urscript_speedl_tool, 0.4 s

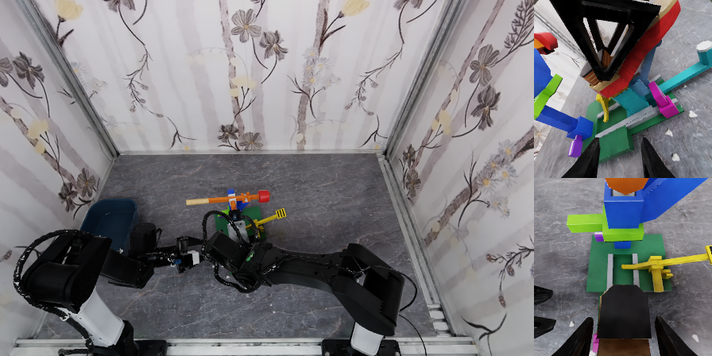R -85 783 401, -15 68 72, 98 0 21, 54. L -188 823 400, 92 26 29, 7 62 -79, 35. Camera 903, 0 77 64, 100 0 0

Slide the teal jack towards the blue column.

speedl(in_tool([0.006, 0.007, -0.174, 0.27, 0.07, 0.15]), a=5) # right
rq_move(139) # right
speedl(in_tool([0.000, 0.001, 0.000, 0.00, 0.00, 0.00]), a=5) # left
rq_move(154) # left
